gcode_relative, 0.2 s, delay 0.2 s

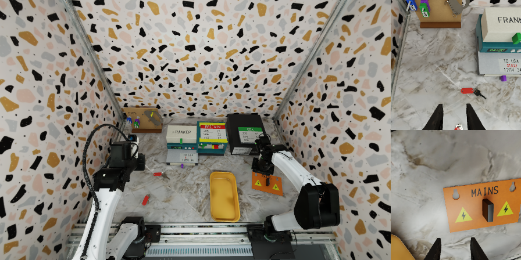R 269 -301 99, 9 -13 -99, -36 -93 9, 35. L 269 303 248, 70 0 -72, 0 -100 0, 28. Camera -100 59 905, 63 -2 -78, -1 -100 2

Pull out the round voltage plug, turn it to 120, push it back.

T1 G91 G1 X9.5 Y20.0 Z3.0 A0.5 B-7.5 C-3.6 S34.7
T2 G91 G1 X0.0 Y0.0 Z0.0 A0.0 B0.0 C0.0 S27.5
